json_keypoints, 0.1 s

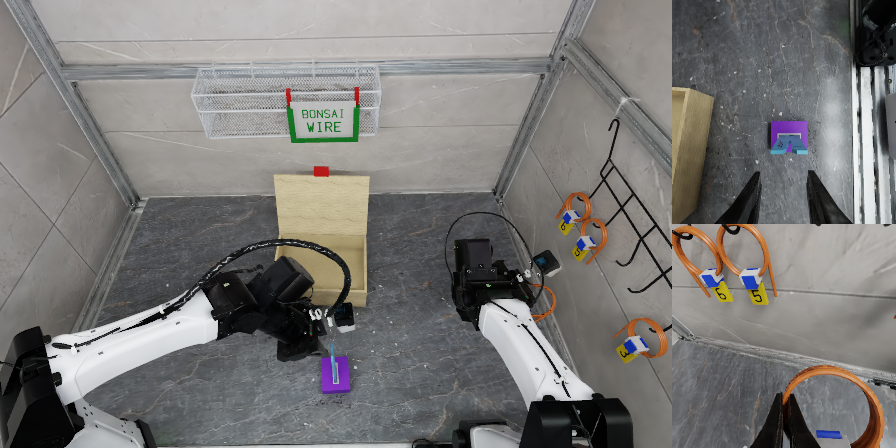R 277 -443 205, 33 -84 -43, -94 -31 -12, 6. L 181 -27 180, 5 -53 -84, -100 -4 -3, 36. Camera -129 -58 885, 65 0 -76, -1 -100 -1
{"right": {"points": [237.9, -342.5, 256.9, 289.9, -439.2, 206.9, 265.0, -447.4, 203.8]}, "left": {"points": [175.3, 37.1, 281.4, 153.1, -28.1, 179.2, 209.1, -26.0, 181.1]}}

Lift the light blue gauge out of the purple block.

{"right": {"points": [239.6, -363.8, 273.4, 287.8, -473.0, 257.7, 269.1, -479.0, 254.0]}, "left": {"points": [171.9, 39.1, 276.2, 148.1, -23.4, 172.7, 203.8, -20.9, 173.4]}}
